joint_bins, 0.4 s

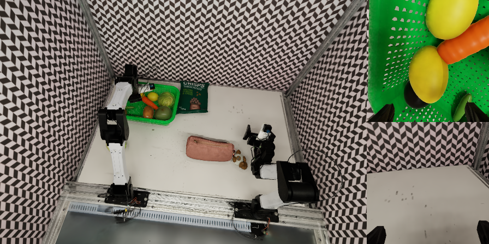R joints 2 89 15 66 7 3, 380 -310 117, 98 -9 -17, -9 -100 -2, 93. L joints 5 127 113 -47 -5 75, 546 369 106, 46 13 -88, -82 -33 -48, 75. Camera -129 42 978, 51 3 -86, 10 -99 2

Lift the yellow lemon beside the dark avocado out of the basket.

128 128 128 128 128 128 255 129 140 132 136 128 129 202
